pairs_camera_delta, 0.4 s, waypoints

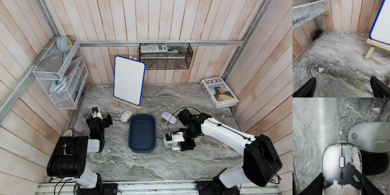R 195 263 815, -21 68 71, -5 -73 68, 56. L -289 112 916, -22 -51 83, 97 -17 15, 90. Camera 881, 0 -63 -77

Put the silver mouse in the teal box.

R: position x=-175 y=-50 z=-10 rotation rx=-0.1 ry=+1.3 rz=+3.7 grip=-14 | L: position x=+0 y=+0 z=+0
